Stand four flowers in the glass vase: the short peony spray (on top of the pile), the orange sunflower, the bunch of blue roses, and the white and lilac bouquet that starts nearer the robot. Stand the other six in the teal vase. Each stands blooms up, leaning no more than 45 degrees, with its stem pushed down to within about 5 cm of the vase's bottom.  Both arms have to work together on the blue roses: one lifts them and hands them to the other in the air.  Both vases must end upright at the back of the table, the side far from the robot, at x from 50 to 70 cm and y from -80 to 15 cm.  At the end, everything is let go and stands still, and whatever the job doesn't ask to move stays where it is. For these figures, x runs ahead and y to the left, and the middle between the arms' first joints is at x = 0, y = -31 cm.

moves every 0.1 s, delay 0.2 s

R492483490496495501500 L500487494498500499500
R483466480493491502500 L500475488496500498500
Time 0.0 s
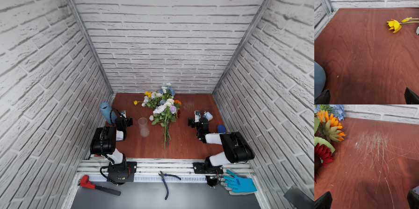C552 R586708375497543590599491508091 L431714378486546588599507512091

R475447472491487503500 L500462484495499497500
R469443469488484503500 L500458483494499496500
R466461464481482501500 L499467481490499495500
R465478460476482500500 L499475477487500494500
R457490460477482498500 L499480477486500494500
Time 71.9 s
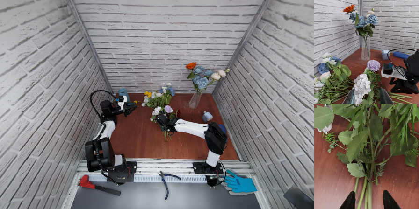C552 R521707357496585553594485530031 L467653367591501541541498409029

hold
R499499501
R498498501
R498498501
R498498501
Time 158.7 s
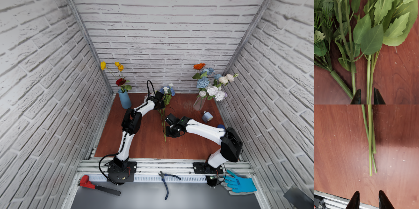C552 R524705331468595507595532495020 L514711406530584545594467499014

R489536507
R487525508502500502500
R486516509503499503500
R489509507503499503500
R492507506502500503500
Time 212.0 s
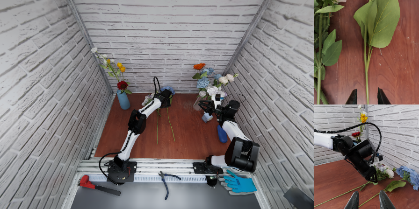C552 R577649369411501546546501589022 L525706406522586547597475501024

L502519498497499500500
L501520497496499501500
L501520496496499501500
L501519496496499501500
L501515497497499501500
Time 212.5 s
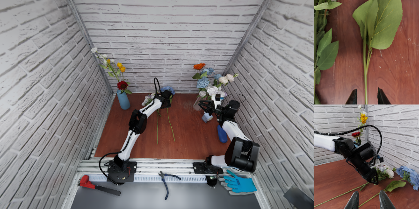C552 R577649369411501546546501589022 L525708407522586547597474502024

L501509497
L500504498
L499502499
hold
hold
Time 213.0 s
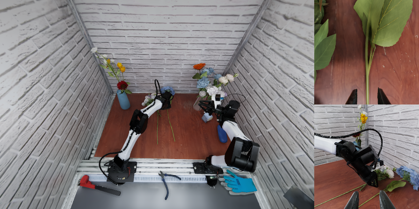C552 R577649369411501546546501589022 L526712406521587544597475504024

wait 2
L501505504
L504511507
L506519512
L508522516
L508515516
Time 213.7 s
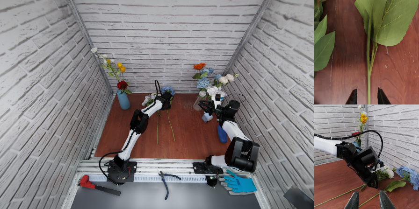C552 R577649369411501546546501589022 L526716406520588543597476504024

L507508516503500498500
L505500513503500498500
L504497512503500498500
L504495510503500499500
L503495509
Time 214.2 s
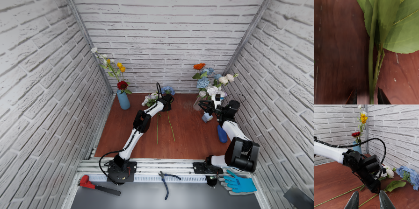C552 R577649369411501546546501589022 L528725409520588542597476504024

L503501510502500499490
L503506512502500499490
L503505510501501499494
L501504507
L499504503
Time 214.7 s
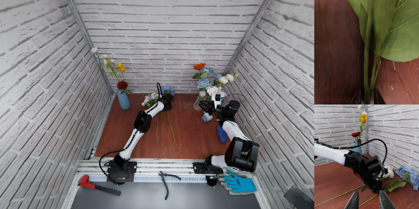C552 R577649369411501546546501589023 L530726412521587544597475504014

L499504501
L499504501
L499504501
L498504500
L497504499
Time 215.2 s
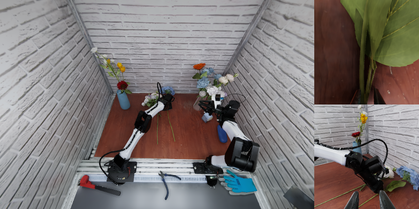C552 R577649369411501546546501589023 L531726413522587545596474503014

L497504499
L497504499
L497504499
L497504499
L497503499
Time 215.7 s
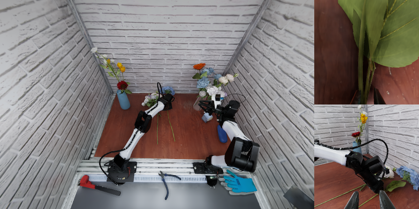C552 R577649369411501546546501589023 L531726413523587545596474502014

L497504499499499501486
L497503499500499501486
L499502499500499501495
L499502498500499501495
L499502498500499501495
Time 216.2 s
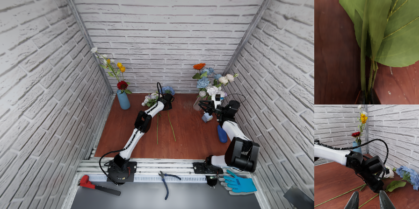C552 R577649369411501546546501589023 L531726413523587544597474501006

L499502499
L499502499
L499502499
L499502499
L499502499
L499502499
L499502499
L499502499
L499502499
L499502499
L498502499
L498502499
L498502499
L499492494
L499483489
L498468483503498501495
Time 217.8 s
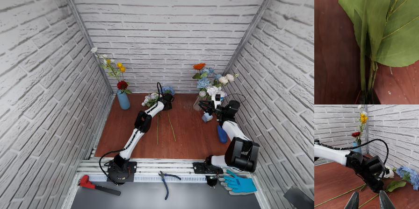C552 R577649369411501546546501589023 L531726413523587544597474501006

L497453479507498501496
L499434474512498500496
L504416476518499498496
L510401483525500495496
L514390492530501493496
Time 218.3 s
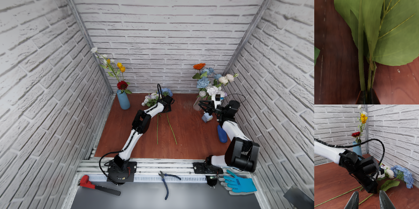C552 R577649369411501546546501589023 L526724404516589544598481503005

L512384496533500492496
L508384495534500493496
L496385494534499495496
L487384494535498497496
L474380497536496499496
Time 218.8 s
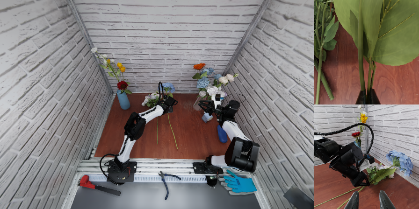C552 R577649369411501546546501589023 L527701394515577562598483497005

L466376498537495500496
L460375497537495501496
L458376494538495502496
L456378492537494502496
L455379490537494503496
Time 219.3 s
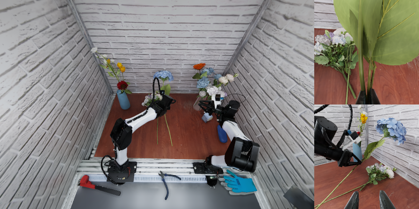C552 R577649369411501546546501589023 L515671390509555583599490496005

L455381489536494502496
L454384487535494502496
L450383486535494502496
L449382483536494503496
L447381481536494503496
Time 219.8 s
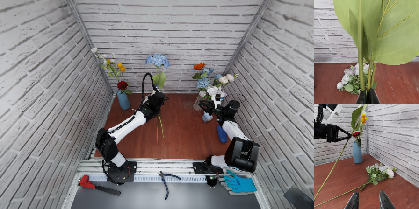C552 R577649369411501546546501589023 L500642387501525597600501499005

L446380478537494503496
L442386482535495503496
L438392485534496503496
L433401493531498502496
L432405497530501502496
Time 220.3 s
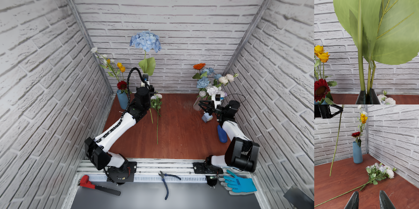C552 R577649369411501546546501589023 L480613387490494599599509510005

L433404498530503502496
L437406499531505503496
L446413501529507505496
L452421502527508506496
L459427502525508506496
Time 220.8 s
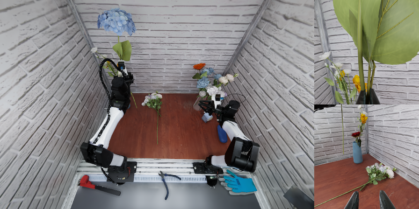C552 R577649369411501546546501589023 L447594396480474594597509523005

L464429501525508506496
L475438502523508506496
L483448504520508506496
L492458506517508505496
L495463507515507505496
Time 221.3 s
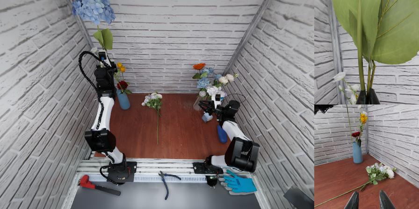C552 R577649369411501546546501589023 L424585410480461590596508525005

L501461495515506504496
L506459484514505504496
L510460478513504504496
L511457475513504504497
L510457475513503504497
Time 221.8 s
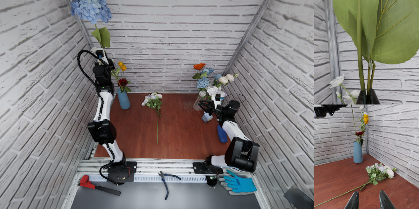C552 R577649369411501546546501589023 L419586419483459589597508522004

L510457475513503504496
L509459476513502504497
L507466479511502503496
L505476483508501502497
L503485488504500501497
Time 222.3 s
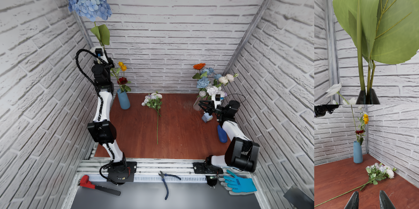C552 R577649369411501546546501589023 L421580417486453587598508520004

L502491491
L501494494
L500497496
hold
L499502502
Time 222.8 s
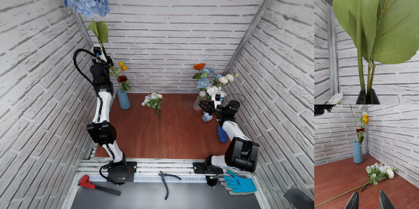C552 R577649369411501546546501589023 L422575413488448584598509520004

L498503502
L498503502
L498503502
L499503503
L499503503
L499503502
L499504502
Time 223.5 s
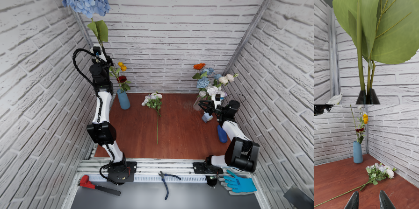C552 R577649369411501546546501589023 L422574413488447584598509520004

L499503502
L498504502498500501497
L497504503497499502497
L496505503495498503497
L494505502494497503497
L494505502494497504497
L494504501494497504497
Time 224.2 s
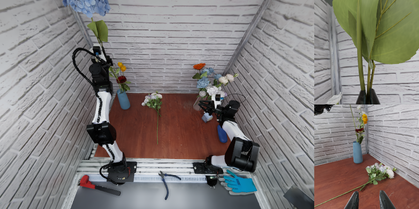C552 R577649369411501546546501589023 L421575413487449585597510521004

L496502500495497504497
L497502500497498503497
L499501500498499502497
hold
hold
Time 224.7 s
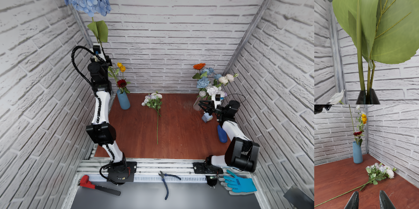C552 R577649369411501546546501589023 L420576414486453587596514523004

hold
hold
hold
hold
L500499499
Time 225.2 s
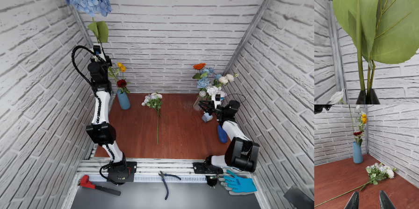C552 R577649369411501546546501589023 L419576414485454588596515524004

L501498499
L501498499
hold
hold
hold
hold
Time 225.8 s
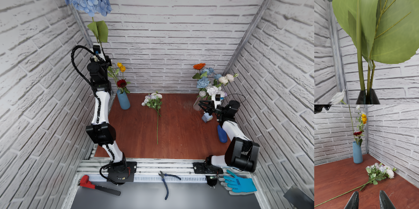C552 R577649369411501546546501589023 L419576413486454587596515524004

L500509500
L499517500501500500497
L499527500
L499533502
L498535504
L499534503
L499533502502500501497
L499533501501500501497
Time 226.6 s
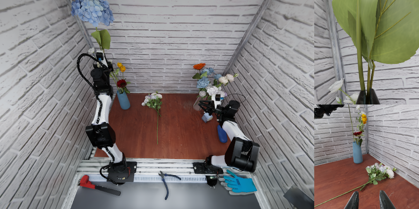C552 R577649369411501546546501589023 L419587414486455588596515523004

L500536503
L500540505500500501497
L501542508499500501497
L502543511497500501497
L503544516496500502497
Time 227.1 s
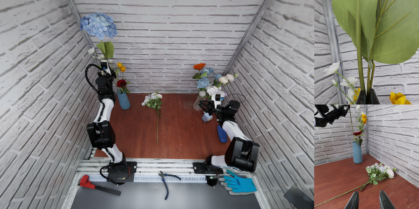C552 R577649369411501546546501589023 L419602416486457589596516523004

L505550521493500502497
L505556527491500502497
L506561529489500502497
L508560529489500502497
L508558527489500502497
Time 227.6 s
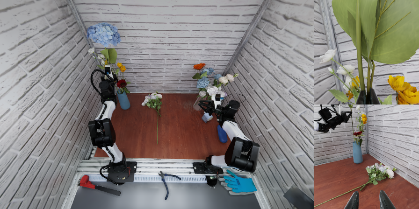C552 R577649369411501546546501589023 L419613419486461591595520523004

L507554524490500502497
L506552522491499501497
L506549520492499501497
L505546518492499501497
L504538514494499500497
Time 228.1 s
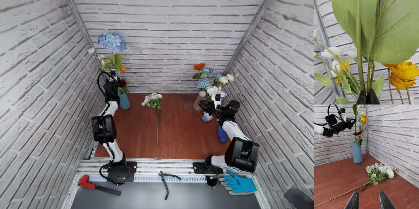C552 R577649369411501546546501589023 L421626426488469594595525520004

L502531510495499499497
L502527508496500499497
L502525507496500499497
L502525507496500499497
L501525507496499499497
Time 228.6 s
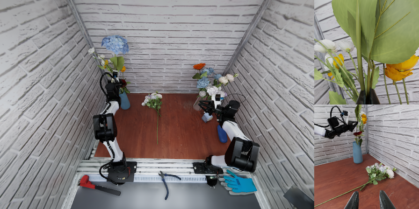C552 R577649369411501546546501589023 L422630428488472595594527519004

L501523507497499499497
L501516505
L501508502
hold
L500498499
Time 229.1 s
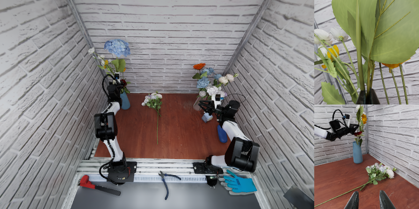C552 R577649369411501546546501589023 L422637430488475596594528519004

L501498499
L501498500
L501498500
L501498500
L501498500
L501498500
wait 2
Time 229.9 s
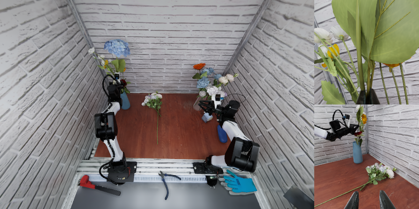C552 R577649369411501546546501589023 L422637430487475596594527520004

L501498500500500499514
L500499500500500499512
L500499500500500500509
L498499499
L496499499
L496499499
L497498499
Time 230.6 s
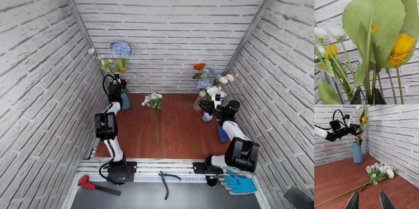C552 R577649369411501546546501589023 L423637430488475596595525518016

hold
L501499489498500501500
L503499478497500500500
L507500462492500499500
L510497452488500499500
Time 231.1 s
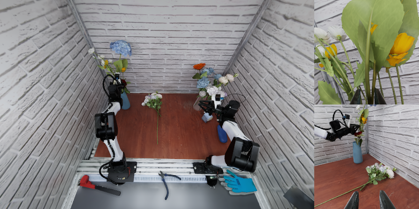C552 R577649369411501546546501589023 L423638429488476596595526518016

L521501451482501498500
L529510456477501497500
L546531465468503495500
L557550471461504493500
L560560474457503493500
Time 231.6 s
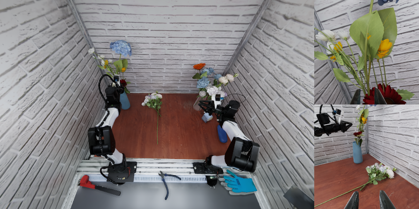C552 R577649369411501546546501589023 L430633411488490599595527514016

L557556473458502493500
L552548470461500493500
L550545468462499493500
L550553473463498492500
L551564480462497491500
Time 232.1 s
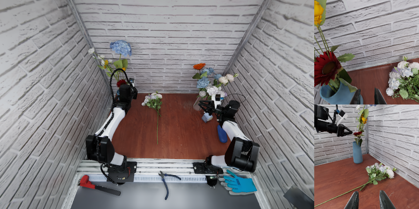C552 R577649369411501546546501589023 L457647401499534594597522493016

L547577488464496490500
L544579493467495490500
L544577497470494488500
L549571501473494486500
L551566502475495485506
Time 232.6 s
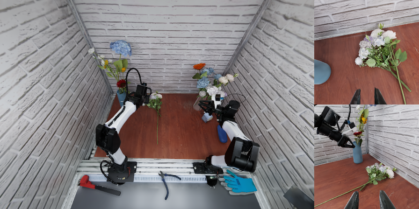C552 R577649369411501546546501589023 L479669397505569573599508486016

L550563502476495486506
L542559502480496487500
L535557503483496489500
L524552503488497492500
L517546507493497495500
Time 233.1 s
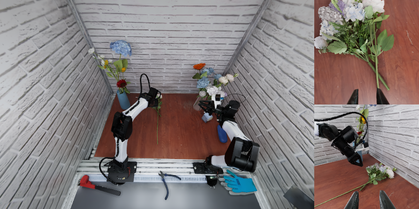C552 R577649369411501546546501589023 L497695399513585551599492490021

L512528506497498496500
L508515504499499497500
L506509501
L505508499
L504510497
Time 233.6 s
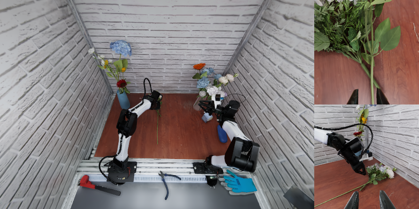C552 R577649369411501546546501589023 L501706401515588545599486493021

L503510497
L503510497
L501509497
L500507497
L500503498
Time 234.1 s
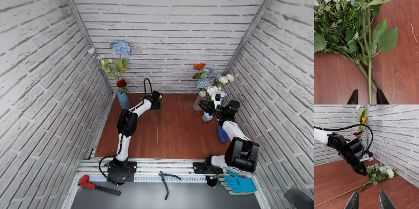C552 R577649369411501546546501589023 L502707401516588545599485493021

L499502498
hold
hold
hold
hold
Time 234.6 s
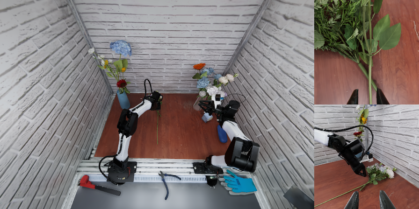C552 R577649369411501546546501589023 L502709401516588544599485493021

hold
L502501507
L504503513
L506514519
L507521521
L506524520
L506522521
L506513521504500498500
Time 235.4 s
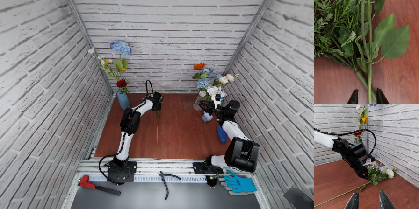C552 R577649369411501546546501589023 L504716404515590542599486494021

L506506520504500498500
L505500518505500498500
L504499517504500498500
L502501512503500499500
L501500510
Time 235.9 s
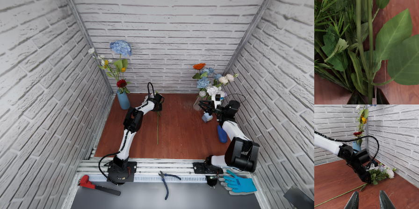C552 R577649369411501546546501589023 L506724408516589542599486494021

L500499508
L499498507
L499498506
L499498506
L500497506
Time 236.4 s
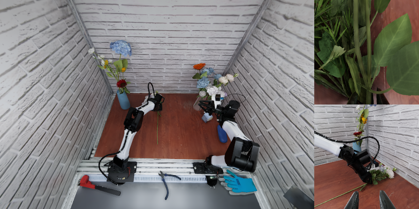C552 R577649369411501546546501589023 L506725409516589543599485493021

L500497505
L499497503
L498498501
L498499501
L498499501
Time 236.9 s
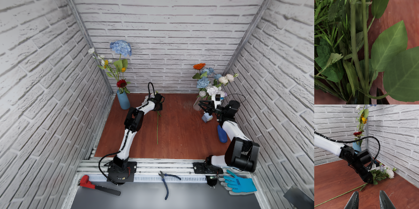C552 R577649369411501546546501589023 L507724410517588544599485493021

hold
hold
hold
hold
L500499499500500500479
L501499499500500500479
